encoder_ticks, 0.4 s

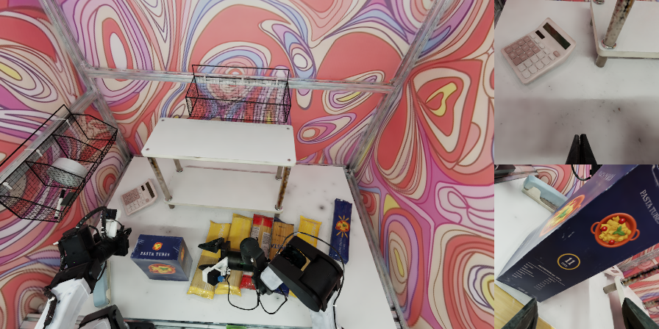R joints 48 114 33 71 -36 -55, 214 81 98, 10 99 -14, 66 4 75, 71. L joints 24 50 22 -11 24 15, 276 348 124, 81 -9 -57, -6 -100 6, 0. Camera -61 -64 861, 68 2 -74, 5 -100 2
2595,3341,2420,2853,1636,1422,71,2318,2612,2299,1918,2325,2215,0

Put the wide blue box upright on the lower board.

2574,3353,2427,2835,1571,1577,70,2297,2625,2322,1974,2265,2189,0
